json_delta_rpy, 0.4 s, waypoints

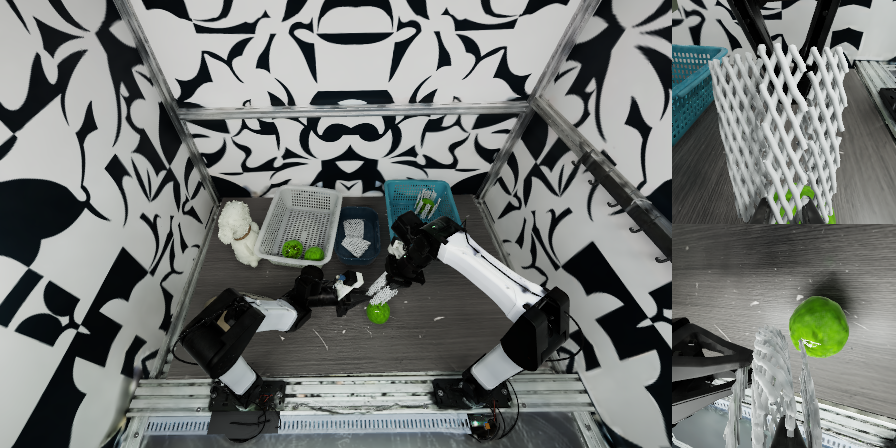R 235 -87 185, -9 38 -92, -5 -93 -37, 0. L 231 -26 138, 12 -97 -20, -99 -12 1, 14. Camera -127 63 907, 63 0 -78, -1 -100 0

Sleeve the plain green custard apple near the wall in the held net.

{"right": {"position": {"x": 3.8, "y": 8.2, "z": -12.2}, "rotation": {"roll": 2.0, "pitch": 1.0, "yaw": -4.4}}, "left": {"position": {"x": 0.1, "y": 0.0, "z": 0.0}, "grip": 0.09}}
